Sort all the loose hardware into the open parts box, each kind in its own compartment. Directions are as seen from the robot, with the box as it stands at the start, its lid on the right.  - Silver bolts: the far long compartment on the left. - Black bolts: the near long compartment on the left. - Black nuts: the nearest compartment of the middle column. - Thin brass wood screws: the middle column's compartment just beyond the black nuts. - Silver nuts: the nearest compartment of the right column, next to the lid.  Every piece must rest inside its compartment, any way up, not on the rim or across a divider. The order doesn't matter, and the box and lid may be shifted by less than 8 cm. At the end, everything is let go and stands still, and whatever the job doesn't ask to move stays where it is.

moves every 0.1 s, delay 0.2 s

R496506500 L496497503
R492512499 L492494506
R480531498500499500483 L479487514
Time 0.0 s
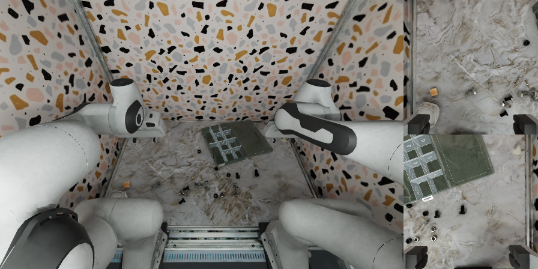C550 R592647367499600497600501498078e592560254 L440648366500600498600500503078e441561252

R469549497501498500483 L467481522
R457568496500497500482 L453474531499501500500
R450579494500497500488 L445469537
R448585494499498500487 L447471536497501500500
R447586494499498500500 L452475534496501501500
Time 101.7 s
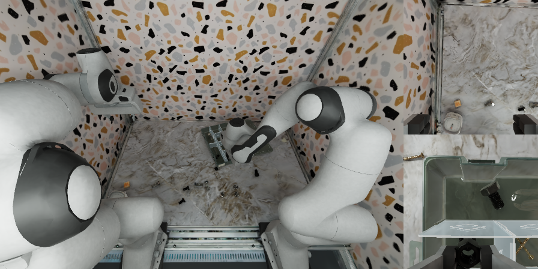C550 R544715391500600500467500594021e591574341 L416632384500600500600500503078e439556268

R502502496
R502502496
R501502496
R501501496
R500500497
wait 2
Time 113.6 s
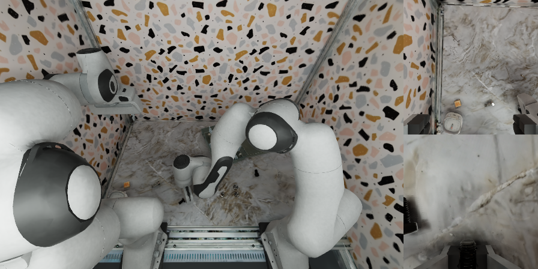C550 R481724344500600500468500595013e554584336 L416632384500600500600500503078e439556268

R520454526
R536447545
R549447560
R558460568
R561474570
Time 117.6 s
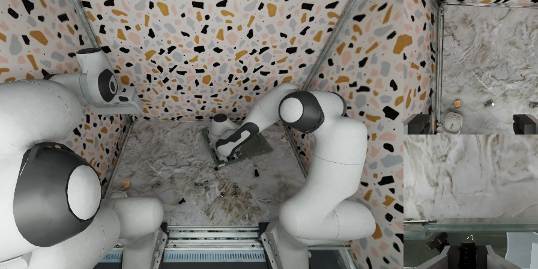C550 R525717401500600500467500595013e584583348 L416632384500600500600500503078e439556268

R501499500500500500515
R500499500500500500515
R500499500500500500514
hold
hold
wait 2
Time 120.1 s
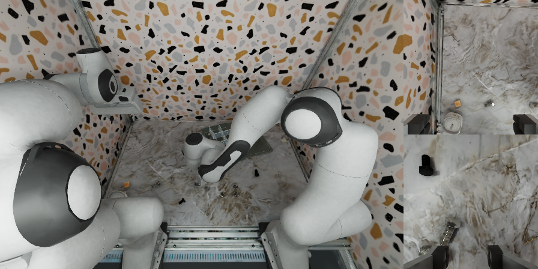C550 R488705348500600499450501587037e568572330 L416632384500600500600500503078e439556268

R470498436501494499500
R480501455501495499500
R487504471501497499500
R494505488
R499506497
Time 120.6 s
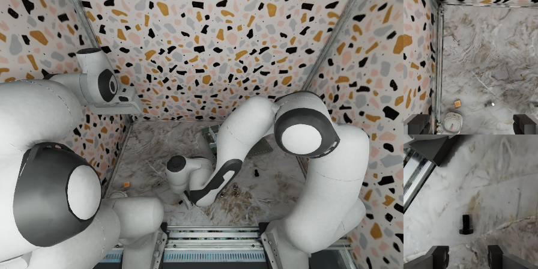C550 R478704327499600500444499583037e560572325 L416632384500600500600500503078e439556268

R501506502
R502506503
R501505502
R501504500
R501503500
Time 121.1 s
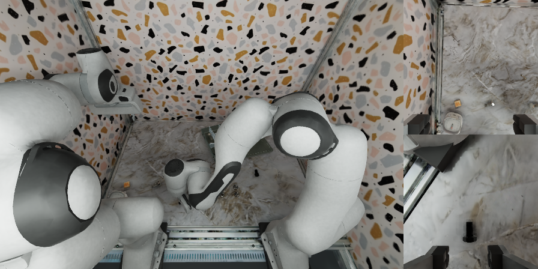C550 R477705326499600500444499583037e559572325 L416632384500600500600500503078e439556268

R501502500
hold
hold
hold
hold
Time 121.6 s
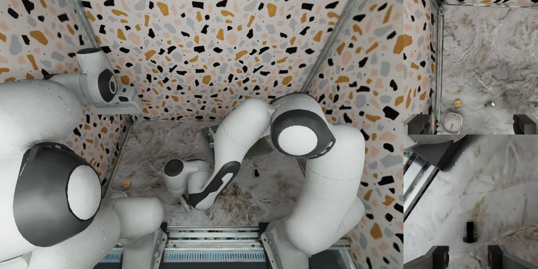C550 R477706326500600500444500583037e558573326 L416632384500600500600500503078e439556268

hold
R497506501
R494512502500502500500
R493525502500504500500
R492536502499505500500
R493542500499504500500
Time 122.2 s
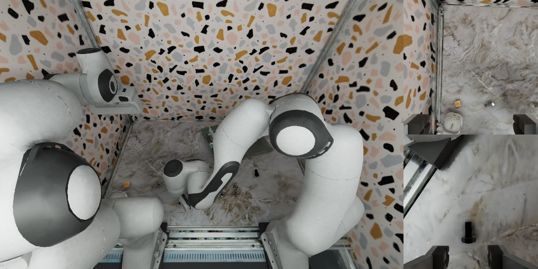C550 R477708327501600501445500583037e556575327 L416632384500600500600500503078e439556268

R493543499498503502500
R494536499498502503500
R495529499498501503500
R496518499498501503500
R496510498498501503500
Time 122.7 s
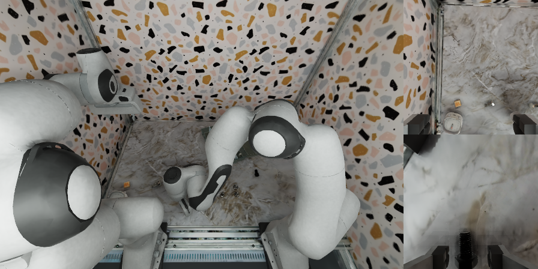C550 R477723327503600501447501585037e549583331 L416632384500600500600500503078e439556268

R498503498499501503500
R499499498499501504500
R499497498499501504500
R499497498499500503500
R500497498499500503500
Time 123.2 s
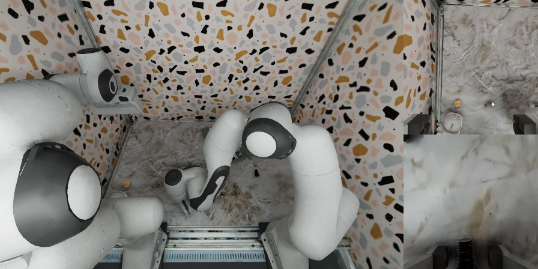C550 R477725327503600500448501585037e547585332 L416632384500600500600500503078e439556268

R500497497499500503500
R500497497499500503500
R500497498499500503500
R501498498
R502498499
R502498499
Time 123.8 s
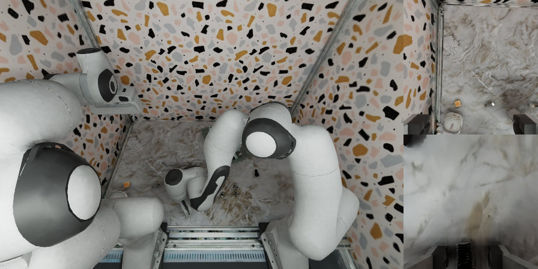C550 R476725327501600500448501585037e547585332 L416632384500600500600500503078e439556268

R502497500
R501497500
R501497500
R501497501
R501498501
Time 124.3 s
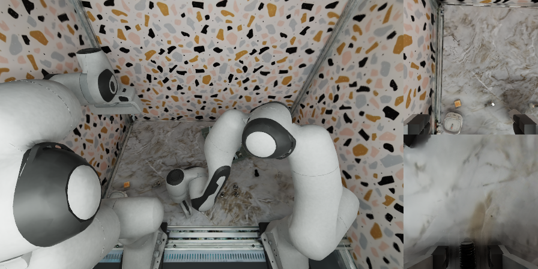C550 R477725326500600499448501585037e547585332 L416632384500600500600500503078e439556268

hold
hold
hold
hold
hold
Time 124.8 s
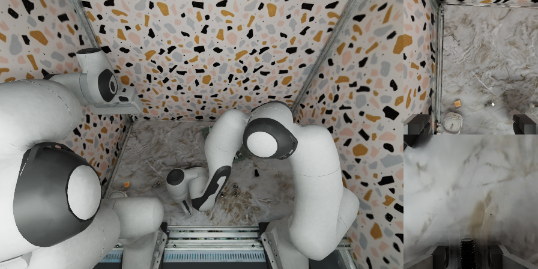C550 R477724326500600500448500585037e548584331 L416632384500600500600500503078e439556268

R500500500500501500471
R499500500500500500471
R499500500500500500487
R499500500500500500495
R499500500500500500495
R499500500500500500495
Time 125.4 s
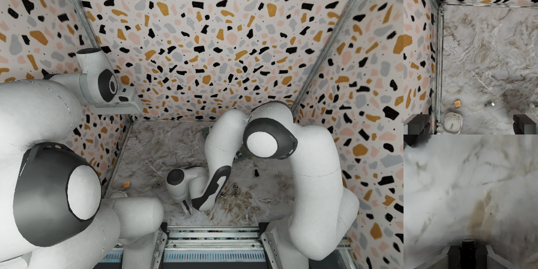C550 R477724327500600500448500585013e550583331 L416632384500600500600500503078e439556268

R501493501
R502487503
R512468515
R522451526
R540443545
R556443560500501498490
R567458568
R571473569
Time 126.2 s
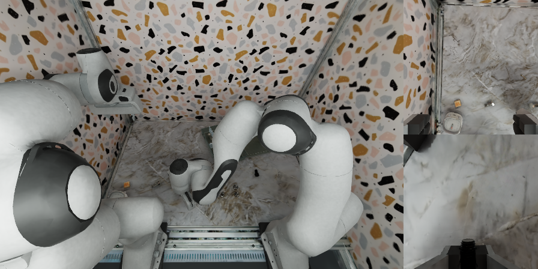C550 R485709341498600501450498586013e561575330 L416632384500600500600500503078e439556268

R570486567
R566494564497500498490
R562497563497500499490
R560499564497500500490
R555499561
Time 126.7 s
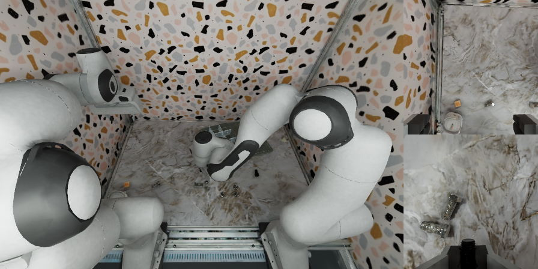C550 R508704366500600502451498587013e577568330 L416632384500600500600500503078e439556268

R551499560
R537499548
R525500537497500500490
R511504521496499500490
R501508510496499500490
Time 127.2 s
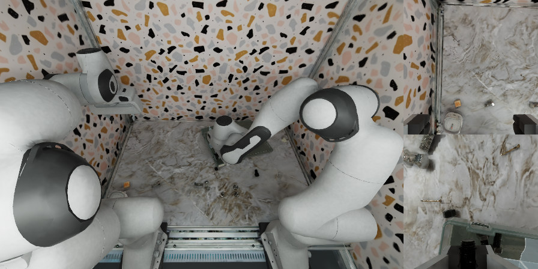C550 R530703388501600504452497588013e586569333 L416632384500600500600500503078e439556268

R497519504495499501490
R496528503496499501490
R496536504496499501490
R495540505497499501490
R493535505
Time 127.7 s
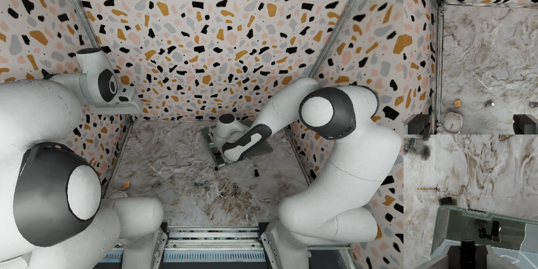C550 R531708388502600501451499587013e587571336 L416632384500600500600500503078e439556268

R492529505
R492519506
R493512507
R494508507
R494506506
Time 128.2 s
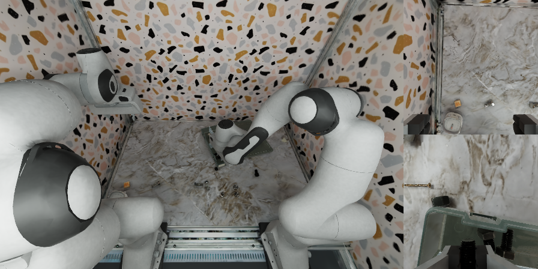C550 R531715388501600500451501587013e586576341 L416632384500600500600500503078e439556268

R495506505
R496506503
R498506501
R499504500
hold
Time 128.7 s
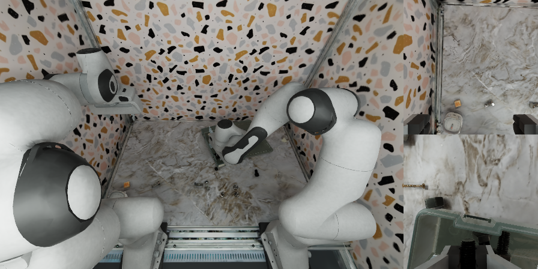C550 R530716389501600500451501587013e585577343 L416632384500600500600500503078e439556268

hold
hold
R500498500
hold
hold
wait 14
